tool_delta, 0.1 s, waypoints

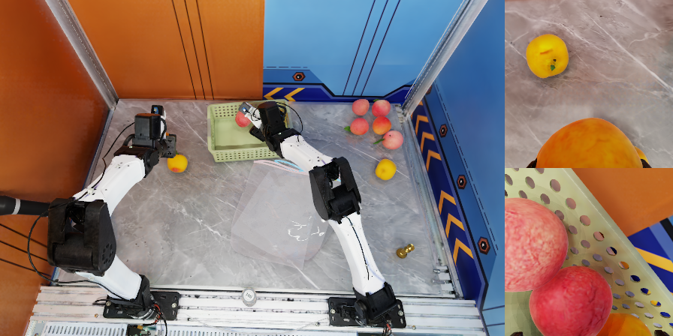R 32 861 720, -16 54 83, 60 -61 52, 76. L -289 786 568, -8 70 71, 99 12 0, 55. Camera 933, -1 86 51, 100 1 0

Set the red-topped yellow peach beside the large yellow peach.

R500492503500501499501 L477469478498507487494
